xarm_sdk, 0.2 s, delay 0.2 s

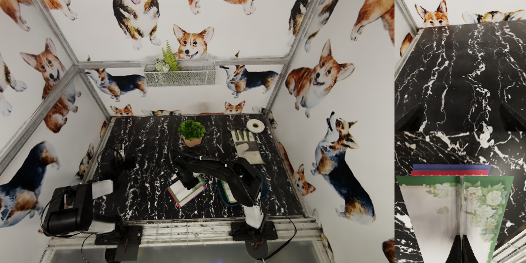R 200 -12 78, 1 -4 -100, -81 -59 2, 2. L 371 344 85, 89 5 -45, 2 -100 -8, 93. Camera -128 -49 884, 64 -1 -77, -3 -100 -1
right.set_servo_cartesian([199.6, -12.0, 78.4, 178.9, -2.2, -54.1])
right.set_gripper_position(21)
left.set_servo_cartesian([371.1, 343.7, 84.7, -170.1, -62.9, -7.9])
left.set_gripper_position(850)

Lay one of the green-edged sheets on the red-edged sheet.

right.set_servo_cartesian([202.5, -5.5, 32.7, 179.7, -1.3, -54.2])
right.set_gripper_position(0)
